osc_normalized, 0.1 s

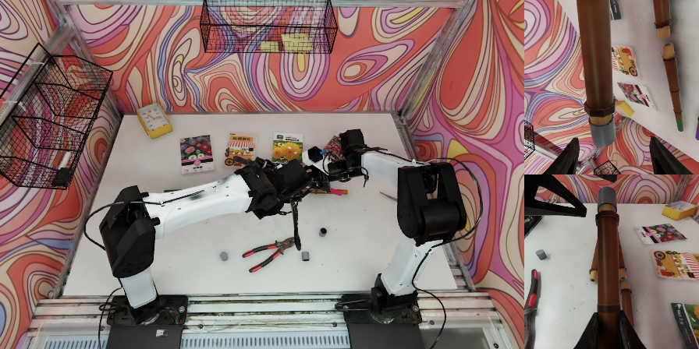R 336 -97 133, 1 93 -36, 100 0 2, 19. L 314 24 195, 80 19 -57, -59 40 -70, 60. Camera -144 14 854, 57 -1 -82, -1 -100 1

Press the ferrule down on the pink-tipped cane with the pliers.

[0.000, 0.000, 0.000, 0.000, 0.000, 0.000, 1.00, -0.051, -0.027, -0.037, -0.049, 0.069, 0.059, -0.41]
